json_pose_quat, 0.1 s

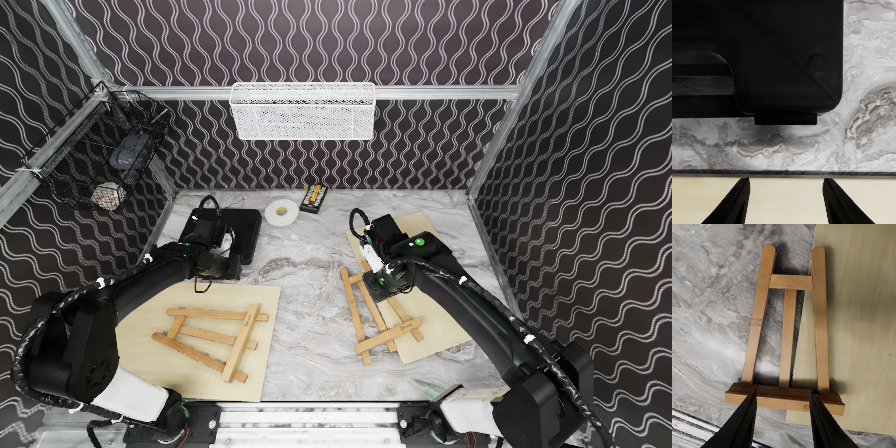R 260 -167 160, 23 11 -97, 43 -90 0, 39. L 363 244 67, 40 -2 -92, -3 -100 1, 55. Camera -56 -62 800, 63 0 -78, 0 -100 0
{"right": {"position": [0.260, -0.167, 0.160], "rotation": [0.029, -0.968, -0.216, -0.124], "gripper": 0.039}, "left": {"position": [0.363, 0.244, 0.067], "rotation": [0.007, 0.979, -0.015, 0.205], "gripper": 0.055}}

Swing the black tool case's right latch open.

{"right": {"position": [0.259, -0.167, 0.160], "gripper": 0.040}, "left": {"position": [0.372, 0.245, 0.077], "rotation": [0.002, 0.975, -0.010, 0.223], "gripper": 0.056}}
